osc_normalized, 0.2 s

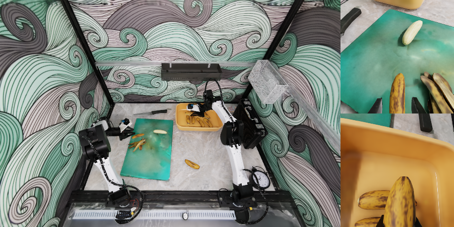R 551 -105 89, 19 65 -74, 96 2 27, 25. L 395 319 79, 34 -79 -51, -92 -40 0, 30. Camera -134 62 892, 65 0 -76, 0 -100 0

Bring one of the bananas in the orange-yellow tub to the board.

[-0.079, 0.048, 0.153, 0.007, -0.015, 0.002, 0.50, 0.000, 0.000, 0.000, 0.000, 0.000, 0.000, 0.34]
